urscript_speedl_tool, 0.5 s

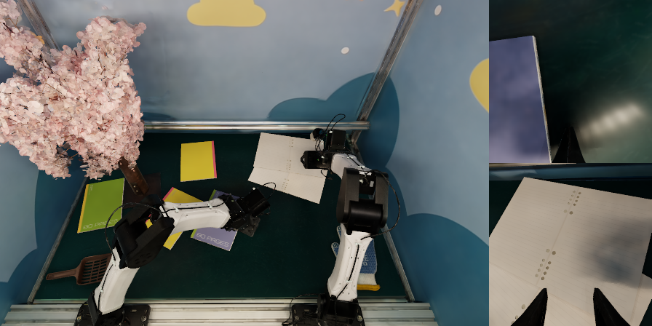R 261 807 678, -25 73 64, 97 19 17, 48. L 10 867 428, 15 92 36, 90 3 -44, 0. Camera 885, 0 78 63, 100 -1 0

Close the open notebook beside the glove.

speedl(in_tool([0.049, 0.105, 0.048, -0.28, -0.07, 0.34]), a=5) # right
rq_move(122) # right
speedl(in_tool([-0.002, -0.032, -0.002, 0.06, -0.01, 0.00]), a=5) # left
rq_move(255) # left
